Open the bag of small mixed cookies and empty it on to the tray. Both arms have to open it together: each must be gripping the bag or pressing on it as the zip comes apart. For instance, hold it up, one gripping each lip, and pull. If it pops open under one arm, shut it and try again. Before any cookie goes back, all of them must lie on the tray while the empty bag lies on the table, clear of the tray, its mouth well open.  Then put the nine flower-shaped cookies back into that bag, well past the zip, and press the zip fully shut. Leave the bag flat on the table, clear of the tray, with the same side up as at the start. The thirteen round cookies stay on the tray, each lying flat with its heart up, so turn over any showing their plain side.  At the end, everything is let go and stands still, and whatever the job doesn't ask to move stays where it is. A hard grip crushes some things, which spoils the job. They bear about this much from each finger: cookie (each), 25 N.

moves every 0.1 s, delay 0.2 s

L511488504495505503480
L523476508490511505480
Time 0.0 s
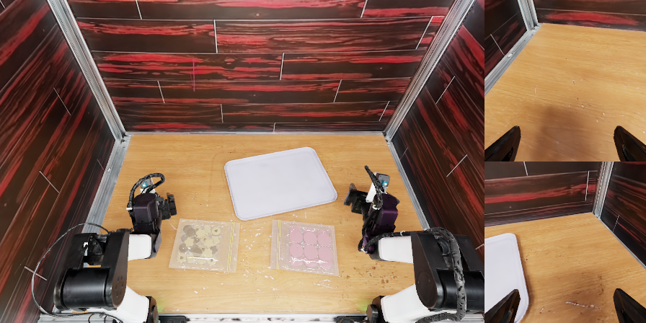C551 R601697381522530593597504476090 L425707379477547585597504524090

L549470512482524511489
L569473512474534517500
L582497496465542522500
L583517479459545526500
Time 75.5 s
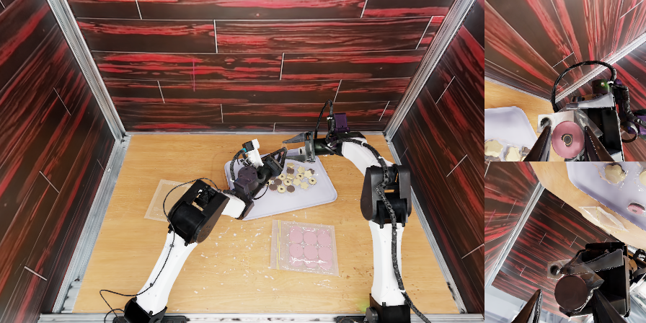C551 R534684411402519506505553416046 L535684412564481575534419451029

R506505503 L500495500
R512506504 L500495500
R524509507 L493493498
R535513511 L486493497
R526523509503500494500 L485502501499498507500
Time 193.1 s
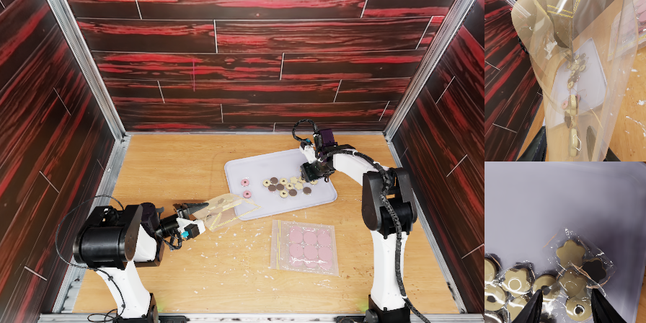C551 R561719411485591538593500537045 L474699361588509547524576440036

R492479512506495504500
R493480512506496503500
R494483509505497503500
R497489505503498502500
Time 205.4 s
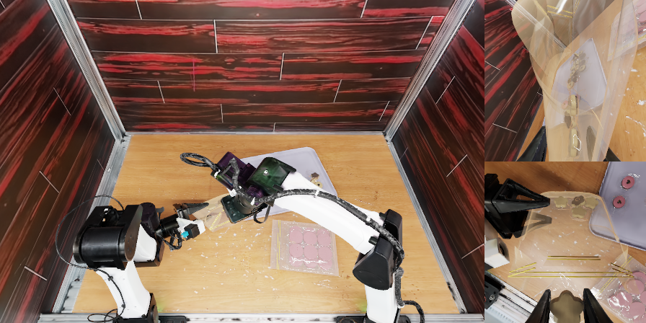C551 R494674346475594524586510549029 L474699361588509547524576440036

R495517510499500499509
R497514508499501499505
R499514507
R499514507
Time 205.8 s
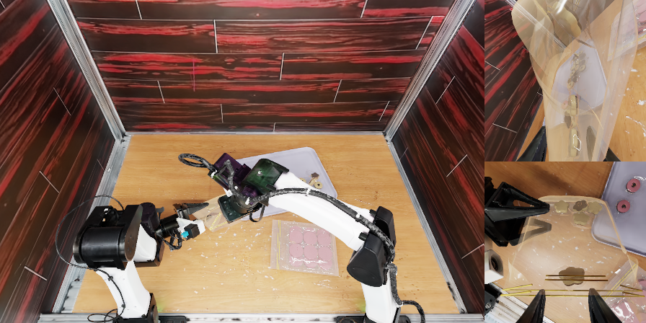C551 R492678349474594524586511550040 L474699361588509547524576440036

R500515507498501498500
R500514506498501498500
R502506501
R504496494
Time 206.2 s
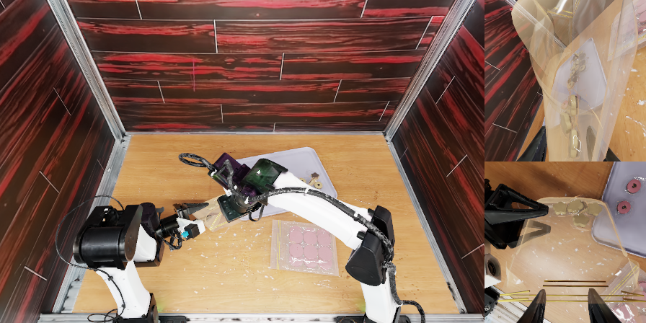C551 R491680350475594524586511549039 L474699361588509547524576440036

R509481486
R515470479
R520461475
R521453472
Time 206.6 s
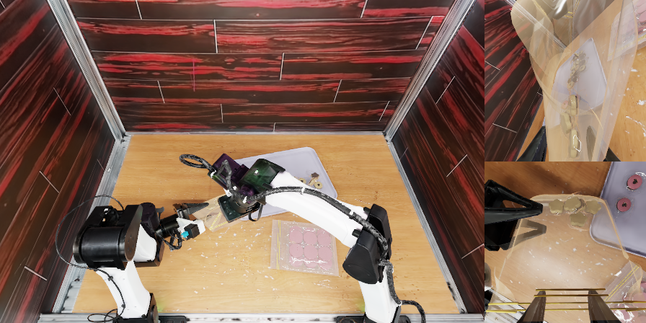C551 R492682351476594523587510549039 L474699361588509547524576440036

R528463481503503502507
R535477491504506502507
R564499505505514500505
R585513517507519499500
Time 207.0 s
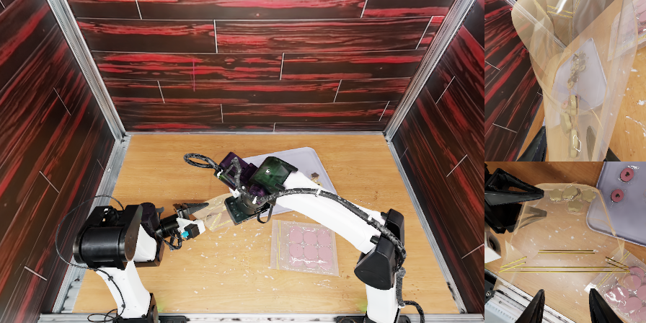C551 R498675345477595522587510549043 L474699361588509547524576440036

R600519532510525500500
R599518542514526502500
R584521558516524502500
R573527571516522501500
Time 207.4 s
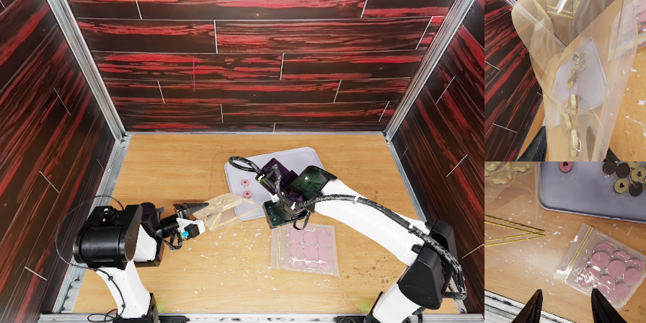C551 R527684347487596525595505530046 L474699361588509547524576440036

R554531589516519500500
R543536600515517499500
R533539607514516498500
R530536611514516498500
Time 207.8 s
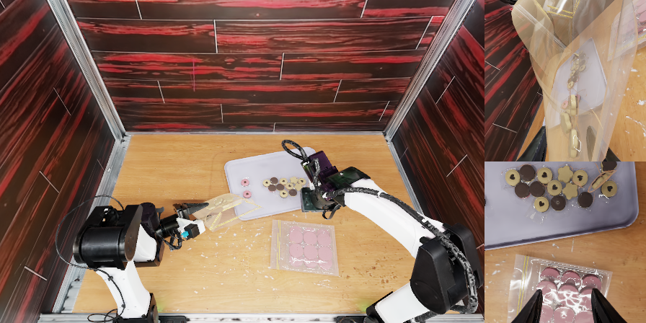C551 R554697367497594535600502503046 L474699361588509547524576440036

R524520601516515498500
R520509588516513499500
R512496554513508499500
R505489530509505499500
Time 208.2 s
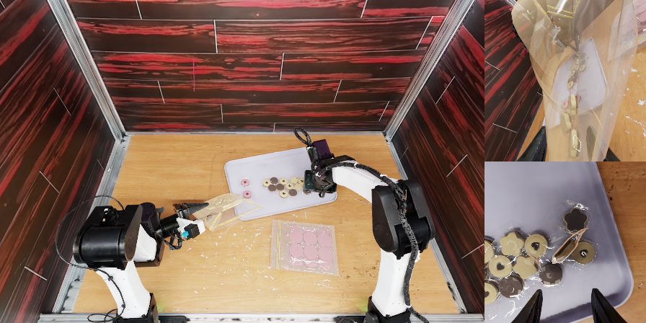C551 R565715397506592539599499486046 L474699361588509547524576440036

R502486514506503499500
R500486511505503499500
R500487510505502499500
R500488509504502499500
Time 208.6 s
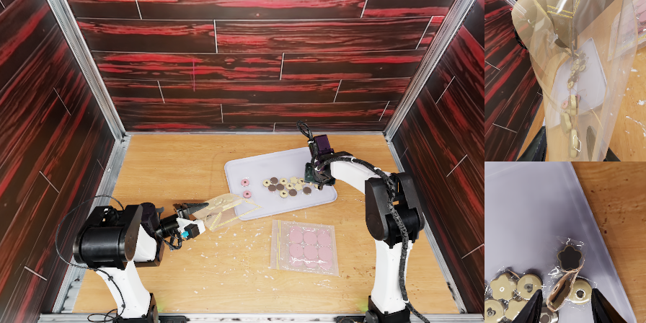C551 R567716405508589544598500483046 L474699361588509547524576440036

R500490507504502500500
R500493504503502500500
R500497501
R500497500
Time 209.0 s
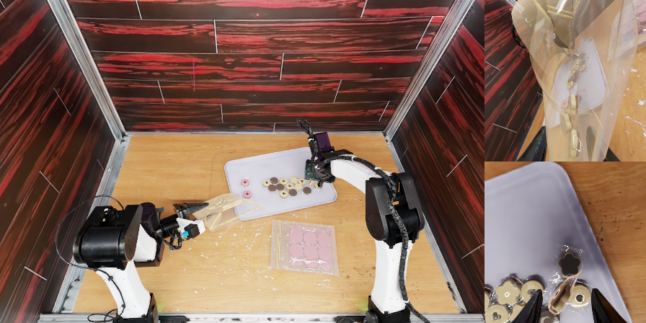C551 R567714407509588547598500481046 L474699361588509547524576440036

R500498500
R500498500
hold
R499498500
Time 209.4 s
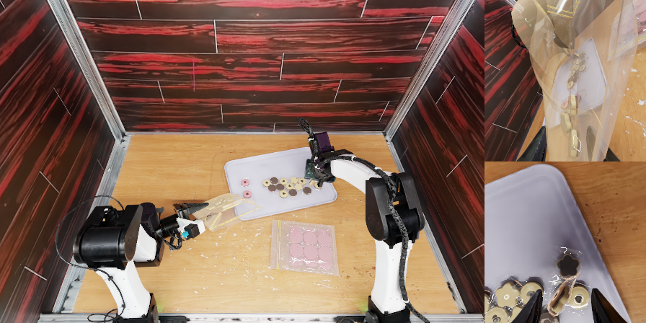C551 R567714407510588547598500480046 L474699361588509547524576440036

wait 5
R504505512
R508512525
R506518524
R506529514
R503535500495499499500
R500535497496498500500
R499533496496498500500
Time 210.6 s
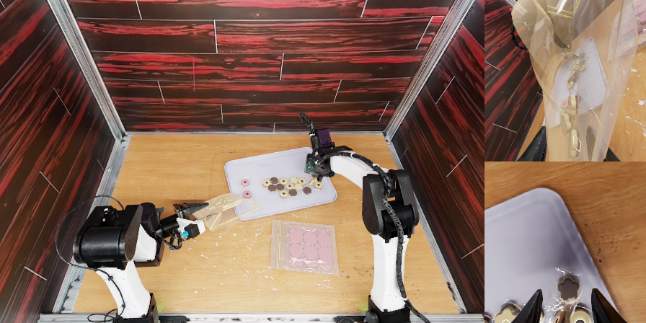C551 R569714414511586550597501478046 L474699361588509547524576440036

R499532495495498500500
R499527495495498500500
R499523495496498500500
R499520495496498500495
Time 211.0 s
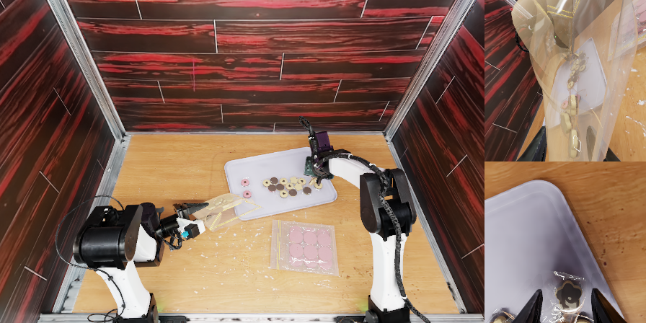C551 R569718415511586550597501478046 L474699361588509547524576440036

R500520494496498500495
R499520494495498500494
R500520493495498500494
R500518494495498499494
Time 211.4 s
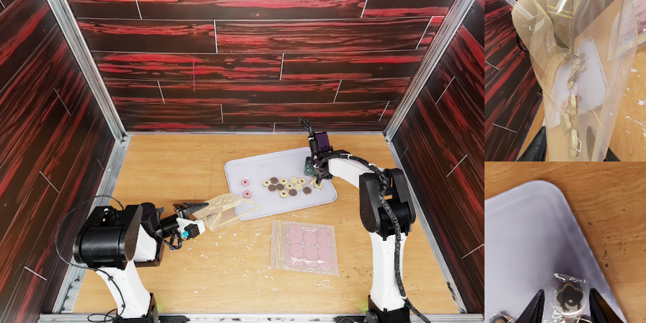C551 R569719415510585551597501478042 L474699361588509547524576440036

R500514495496498499494
R500507497498499500494
R500503498499499500494
R501501498499500500494
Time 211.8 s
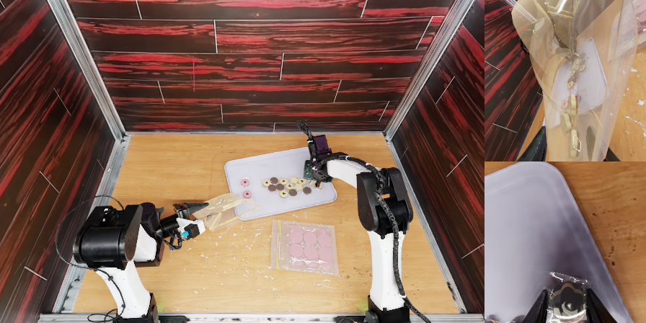C551 R569723414510587548598500479033 L474699361588509547524576440036

R501501498499500499494
R501501498499500499494
R502501498499500499495
R501501498499500500507
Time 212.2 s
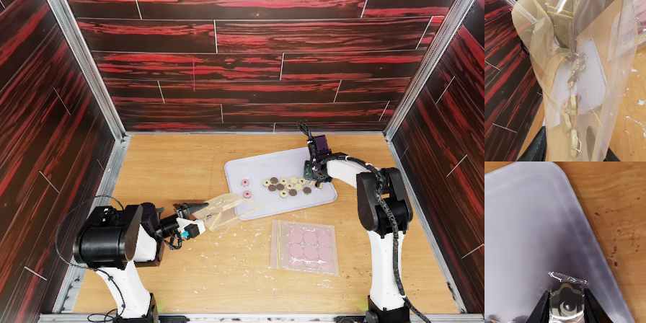C551 R568723414509587548598501480029 L474699361588509547524576440036

R501501498
R501501498
R501501498
R501501498
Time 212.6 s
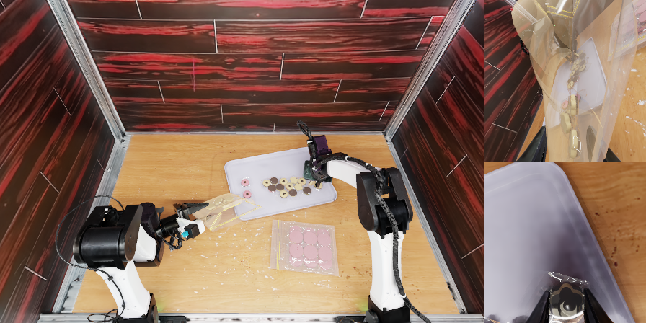C551 R568723414509587548598501480029 L474699361588509547524576440036

R501501498
R501501498
R501501498
R501501498
R501501498
R501501498
R501501498
R501501498
R501501498
R501490498
R501479498
R501467499
R500456502
R494445495503498500500
R489433490507496501500
R480428464508491503500
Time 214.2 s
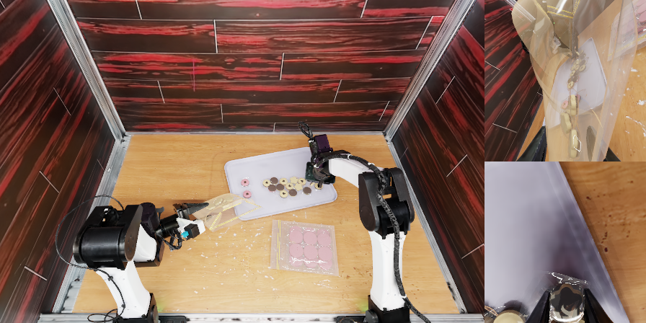C551 R570723409511591540598497480029 L474699361588509547524576440036

R475431441507487504500
R466442420504483504500
R461449417504481505500
R458449417503481505500
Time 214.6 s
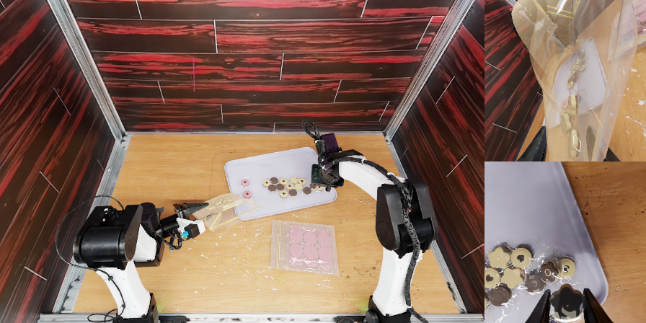C551 R569708393508592539599497486029 L474699361588509547524576440036

R458446417503481505500
R443443426502480506500
R431444432500480506500
R414450451497481506500
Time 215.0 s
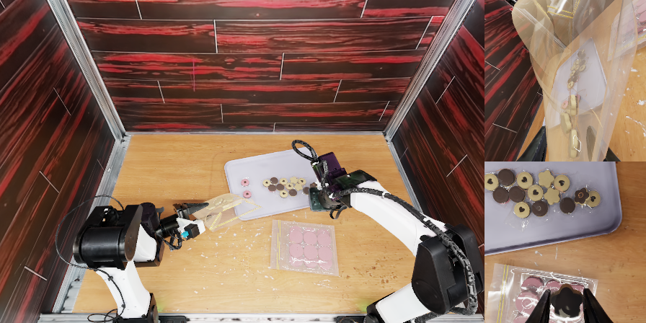C551 R557695363498593538600500508029 L474699361588509547524576440036

R402451469497483506500
R395453484497484507500
R393459487496485506500
R409465488496487506500
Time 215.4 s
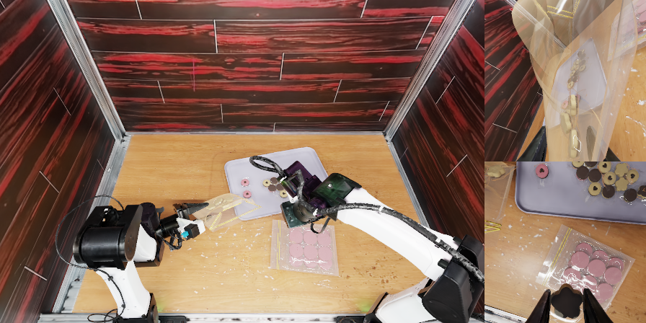C551 R534683348487594532595502531029 L474699361588509547524576440036

R424468488497490506500
R457476490498495505500
R479482493500498504500
R492487495500500504500
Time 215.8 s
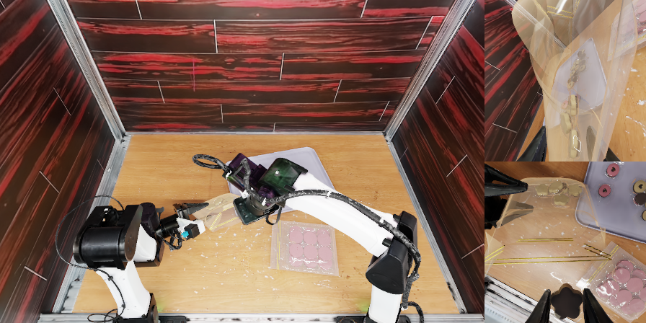C551 R501674345480595524588507548029 L474699361588509547524576440036

R492487497501501505500
R489485499503501506500
R487485501503501507500
R488486501503500507500
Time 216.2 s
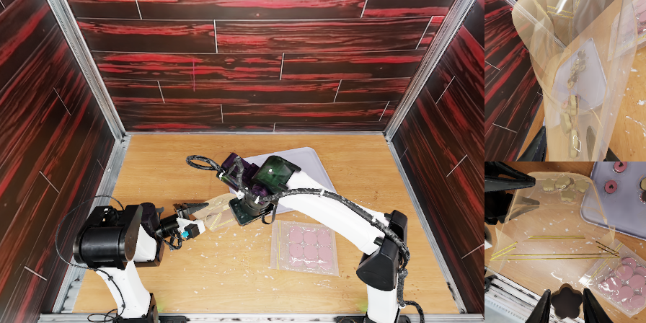C551 R501674344482596521587506548029 L474699361588509547524576440036

R490489501503500505500
R493493501502500504500
R495495501502500503500
R497496501
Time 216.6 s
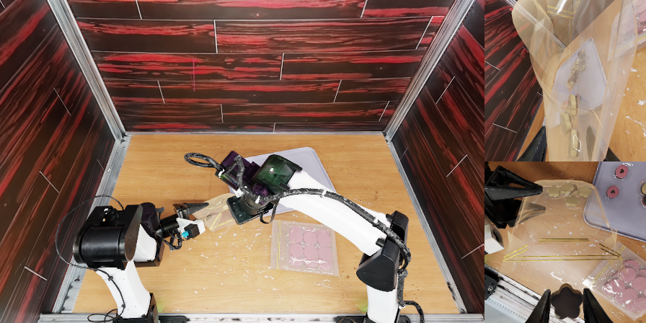C551 R498671344478595522587509548029 L474699361588509547524576440036

R499497501
R500498500
hold
hold
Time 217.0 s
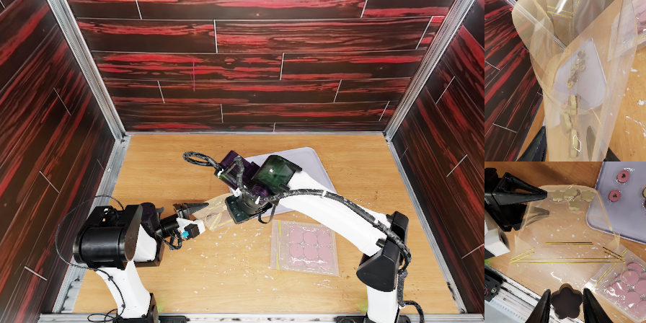C551 R497671344476594523587510548029 L474699361588509547524576440036

R501499500
R502499500
R501499500
R502499499
R502499499
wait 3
R501502500
R501503500
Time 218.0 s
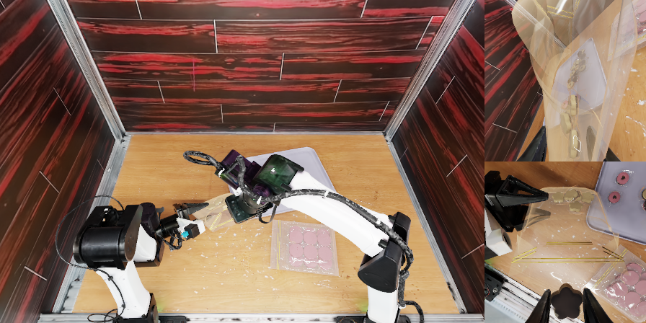C551 R497670344475594524587511548029 L474699361588509547524576440036

R500502500
hold
hold
hold
R495511509
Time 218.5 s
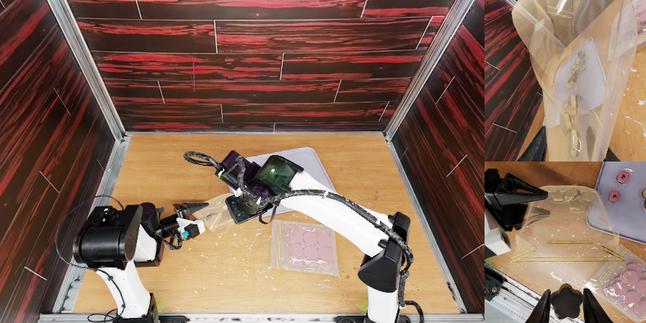C551 R497670344476594524587510548029 L474699361588509547524576440036

R489522516
R486529521
R484536523
R486535521
R489530519
R493520514499499499514
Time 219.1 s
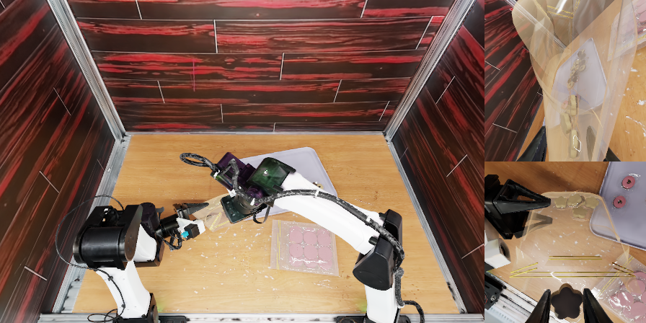C551 R494674346475594524587511549029 L474699361588509547524576440036

R496515510499499499509
R498513507498499499505
R499514506
R500514506498500498500
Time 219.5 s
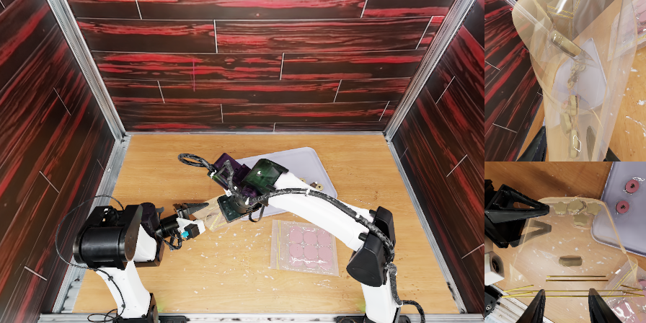C551 R491678349474593525587511549040 L474699361588509547524576440036

R500514506497500498500
R500513504497500498500
R502505499
R504494494
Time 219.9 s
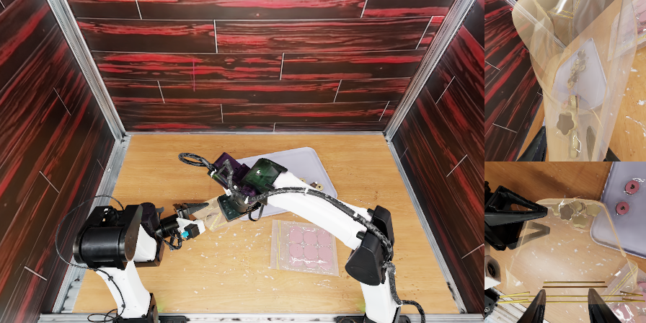C551 R491680351475594524587510549039 L474699361588509547524576440036

R509479486
R515469479
R519460475
R521452473
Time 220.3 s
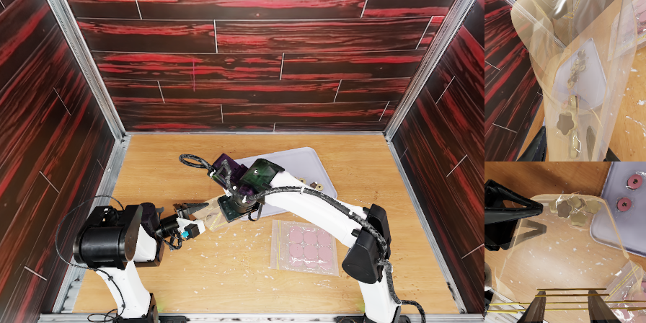C551 R492682350477595522587509548039 L474699361588509547524576440036

R527460481503496504507 L506501504
R533474492504493504507 L513502507
R559493507505484504505 L500500502
R578504520506476505500 L486498494
